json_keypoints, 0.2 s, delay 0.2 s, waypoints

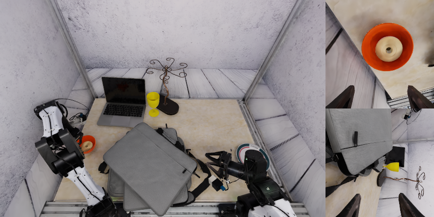R 174 -149 191, 51 79 -34, 30 21 93, 54. L 304 527 139, -1 0 -100, -43 -90 0, 75. Camera -128 63 876, 66 0 -75, 0 -100 1
{"right": {"points": [113.3, -243.2, 232.7, 163.2, -156.4, 157.1, 185.6, -140.9, 225.5]}, "left": {"points": [304.8, 526.7, 259.0, 283.8, 483.9, 139.0, 324.4, 570.2, 139.0]}}

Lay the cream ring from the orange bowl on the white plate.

{"right": {"points": [113.2, -242.9, 232.0, 162.1, -155.3, 156.6, 184.6, -140.0, 224.8]}, "left": {"points": [307.6, 522.9, 249.5, 292.4, 477.6, 129.4, 321.7, 568.9, 129.5]}}
